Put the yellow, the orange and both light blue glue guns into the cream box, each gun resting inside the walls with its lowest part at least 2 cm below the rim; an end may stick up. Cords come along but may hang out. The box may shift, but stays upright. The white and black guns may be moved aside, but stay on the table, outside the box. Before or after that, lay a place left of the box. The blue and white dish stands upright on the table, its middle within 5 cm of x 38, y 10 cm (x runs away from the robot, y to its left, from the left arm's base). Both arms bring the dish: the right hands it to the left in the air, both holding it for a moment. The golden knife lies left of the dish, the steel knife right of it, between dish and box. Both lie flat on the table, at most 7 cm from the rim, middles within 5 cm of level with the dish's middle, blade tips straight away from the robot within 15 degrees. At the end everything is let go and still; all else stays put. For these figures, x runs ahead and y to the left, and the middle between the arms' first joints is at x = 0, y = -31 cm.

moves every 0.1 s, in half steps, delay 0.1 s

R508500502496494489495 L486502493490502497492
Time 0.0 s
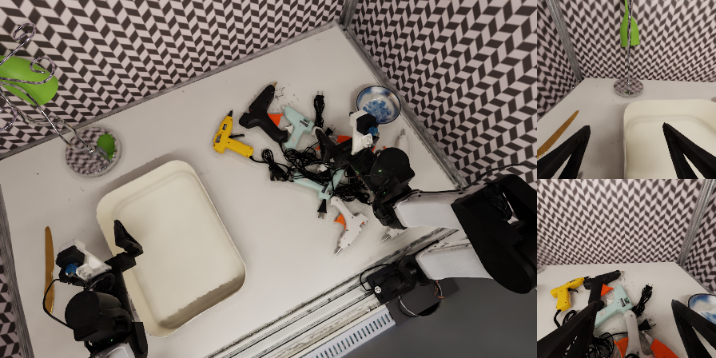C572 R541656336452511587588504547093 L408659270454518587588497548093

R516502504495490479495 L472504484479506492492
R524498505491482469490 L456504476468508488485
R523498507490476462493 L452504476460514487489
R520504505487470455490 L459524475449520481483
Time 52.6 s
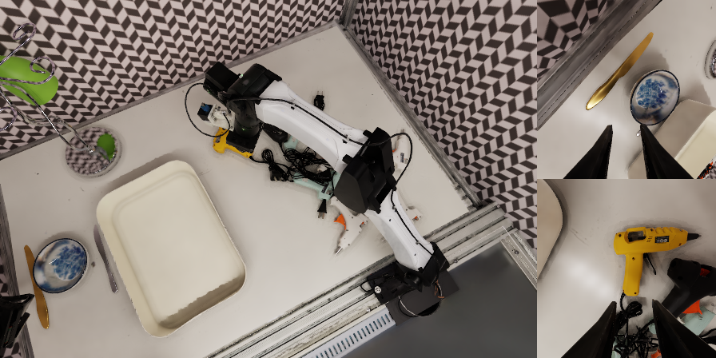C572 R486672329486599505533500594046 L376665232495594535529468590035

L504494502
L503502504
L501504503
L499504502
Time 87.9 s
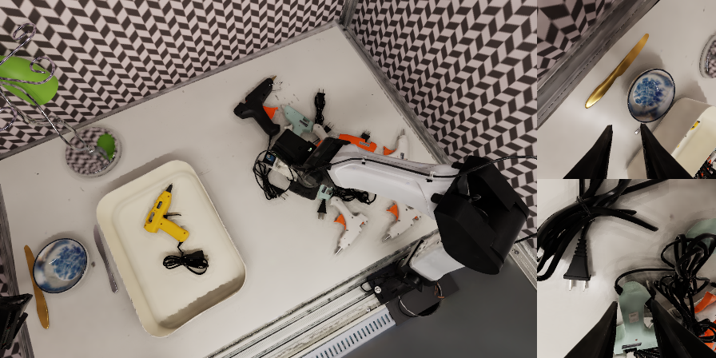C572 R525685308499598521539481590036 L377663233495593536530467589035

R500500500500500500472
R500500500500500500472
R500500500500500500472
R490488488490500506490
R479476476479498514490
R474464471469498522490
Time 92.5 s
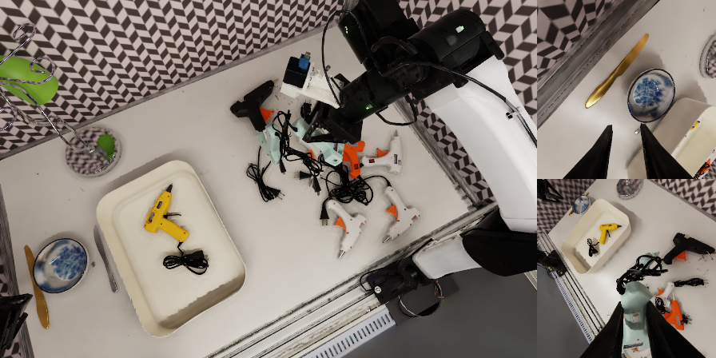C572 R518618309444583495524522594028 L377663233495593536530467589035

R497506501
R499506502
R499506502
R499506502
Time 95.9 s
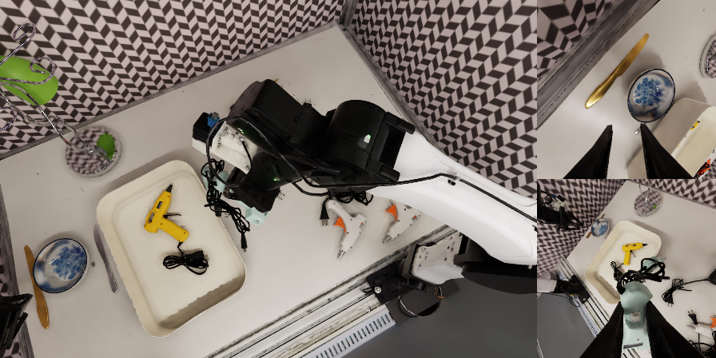C572 R484617282438579498535529589028 L377663233495593536530467590035

R427480490509524518490
R422470490510526521490
R430466496510524521490
R422460490509524522490
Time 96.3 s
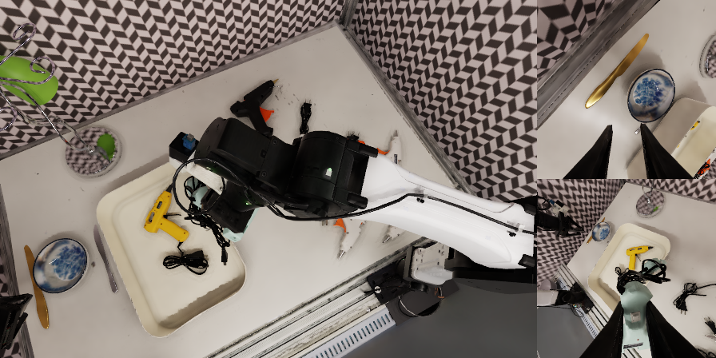C572 R475621276438578501539530587028 L377663233495593536530467590035

R418454490510526525490
R428448496510524525490
R423450488509524527490
R421450488509526527490
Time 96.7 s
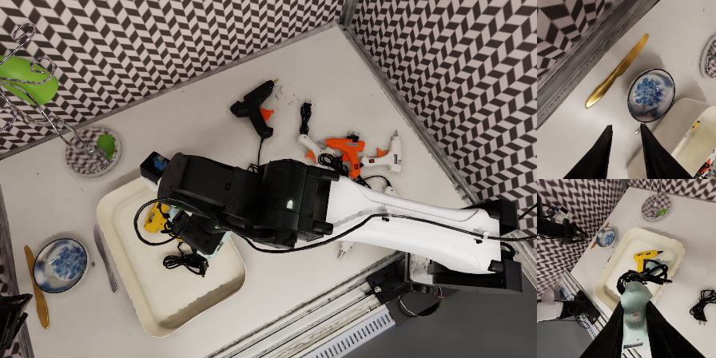C572 R465621270436577504542531585028 L377663233495593536530467590035

R429450494509526527490
R423454488509526527490
R421460488508528529490
R430456496509526527490
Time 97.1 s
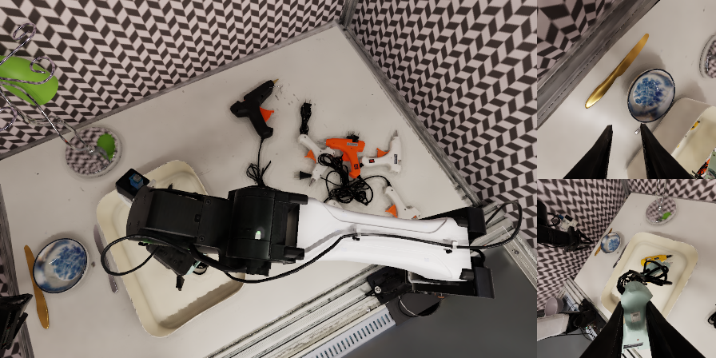C572 R456622264434575507545532583028 L377663233495593536530467590035

R436478495508524520490
R440496499507524513490
R452492507508522511490
R468514511508520502490
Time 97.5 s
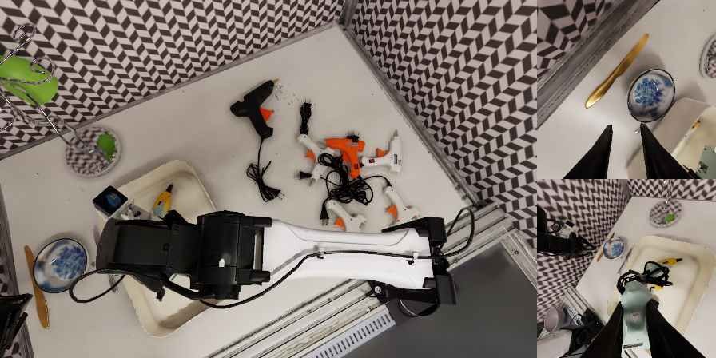C572 R447626259433573511549533581028 L377663233495593536530467590035

R486530515507516495490
R490518520508516497490
R493530519508514493490
R493542519509512491490
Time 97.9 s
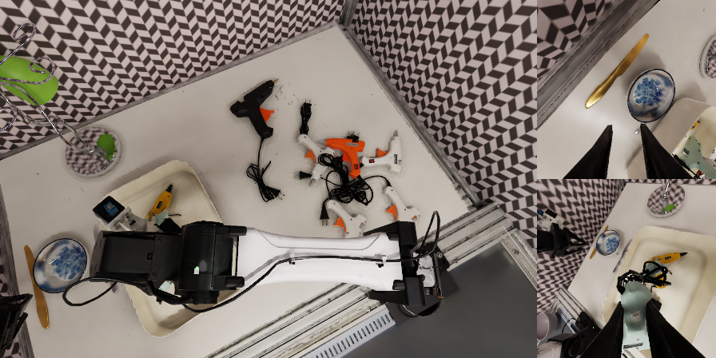C572 R445635258439578512553529580028 L377663233495593536530467590035

R493534519510512494490
R500542513510512489490
R506556510508514484490
R510556507508514484490
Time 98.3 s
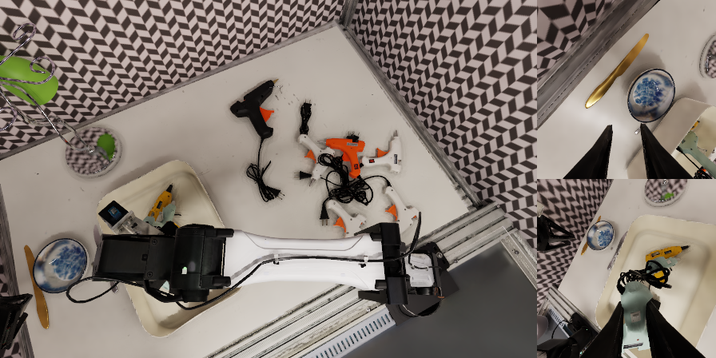C572 R445642258444582512555526579028 L377663233495593536530467590035

R520572496507516477490
R533592487504518469490
R544604484505522462490
R540584491506520470490
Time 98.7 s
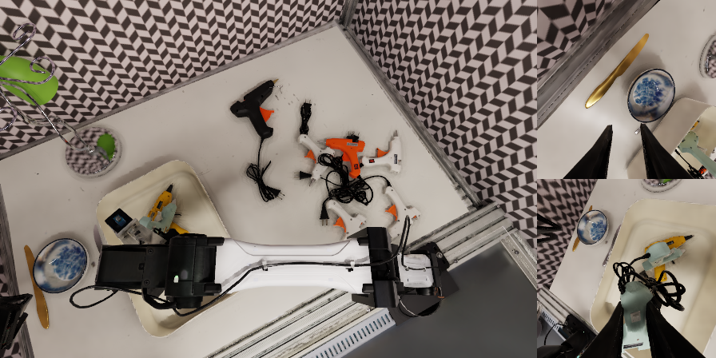C572 R445650255450586512559523577028 L377663233495593536530467590035

R538584499507520468490
R535580506506518470490
R530582506506518470490
R534590499504514466490
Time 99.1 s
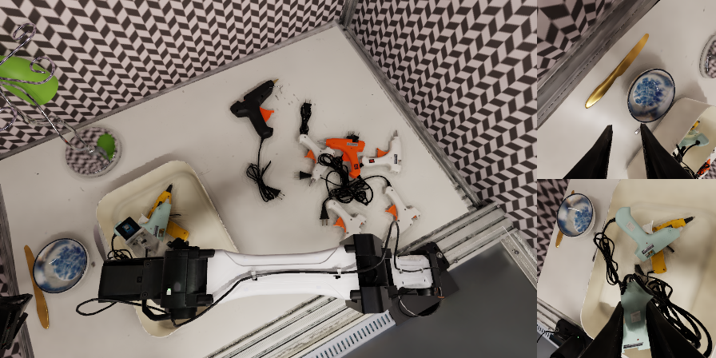C572 R447656254457589516566519573028 L377663233495593536530467590035

R536596496503512463490
R538602492500508464490
R538606490500504464490
R538592490500504469490
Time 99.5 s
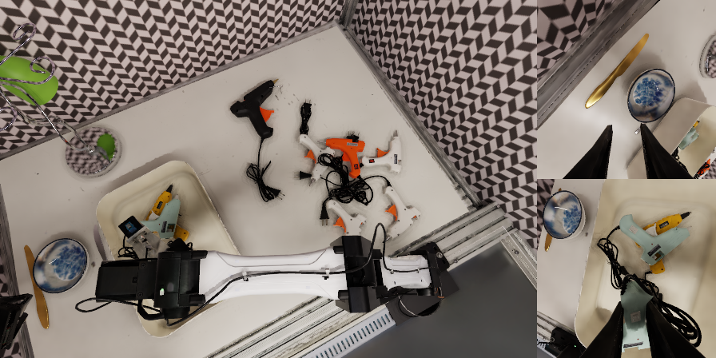C572 R448662255463591518570515570028 L377663233495593536530467590035

R527554496503504481490
R524540496503504486490
R524546496504504484490
R526548497504504484490
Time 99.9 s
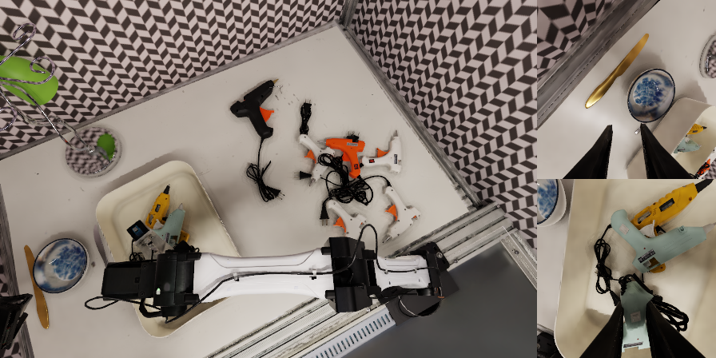C572 R449667254467593517571512570028 L377663233495593536530467590035

R526546497504504484522
R526546497504504484522
R526546497504504484520
R522536500507504486500
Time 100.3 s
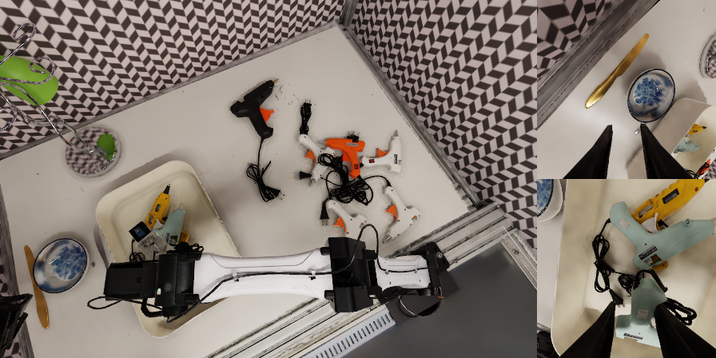C572 R450669253469594515570512570048 L377663233495593536530467590035

R518524504507504490500
R514518507509504491500
R512512513508504493500
R505504512506504496500
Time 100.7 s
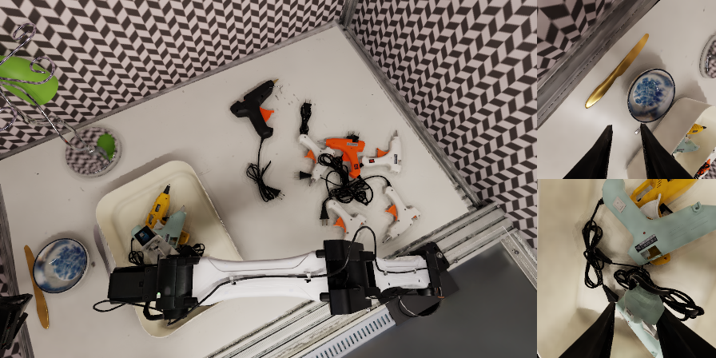C572 R452673252473595516571509570048 L377663233495593536530467590035

R500496509
R497490505
R494490504
R493490501
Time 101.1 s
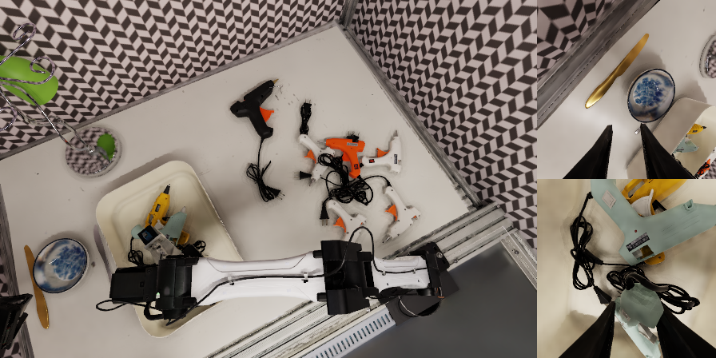C572 R453674253476595518572505569048 L377663233495593536530467590035

R494492499
R496496500
hold
hold
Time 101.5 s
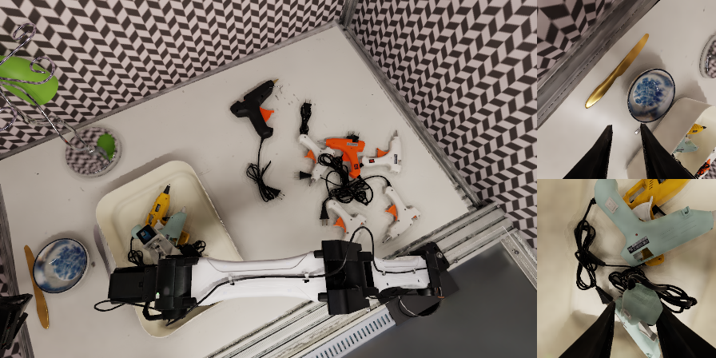C572 R452673253475595519572506569048 L377663233495593536530467590035

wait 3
R511468492499498502500
R521432486500498504500
R550402494497502505500
R574370504497506510500
